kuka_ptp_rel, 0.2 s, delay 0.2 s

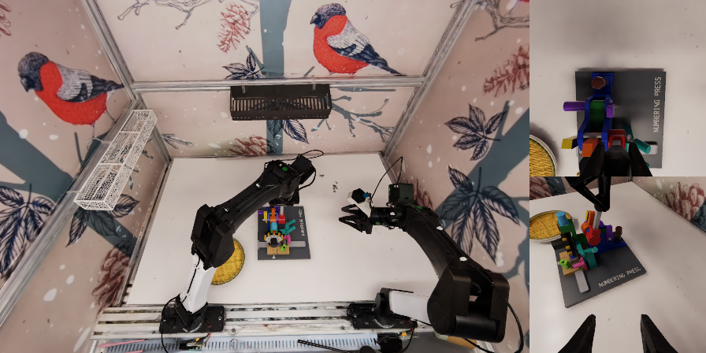R joints -9 72 48 -39 -55 -59, 282 -209 181, 37 77 -52, 90 -44 -1, 37. L joints -47 121 118 -74 -14 -44, 348 2 177, 33 0 -94, 0 -100 -1, 21. Camera -119 63 883, 64 0 -77, -2 -100 -1

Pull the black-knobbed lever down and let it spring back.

R: GRIP(35.8)
L: PTP_REL {A1 -0.56, A2 -0.40, A3 -0.84, A4 -0.96, A5 1.12, A6 -0.91}
L: GRIP(17.4)
